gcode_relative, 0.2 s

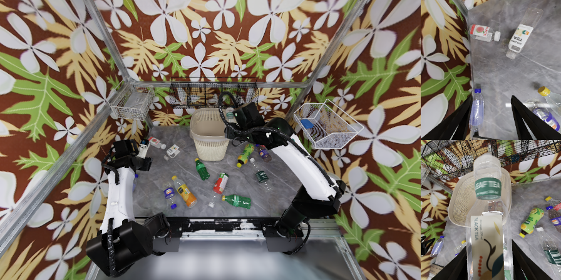R 346 -36 369, 68 26 -68, 6 -95 -30, 55. L 290 423 193, 53 18 -83, -12 -95 -28, 65. Camera -48 64 797, 63 0 -78, 0 -100 0

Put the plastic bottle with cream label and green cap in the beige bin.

T1 G91 G1 X24.1 Y13.2 Z1.7 A0.9 B-2.4 C0.9 S14.6
T2 G91 G1 X-10.3 Y15.2 Z-15.5 A1.4 B0.7 C0.0 S65.0
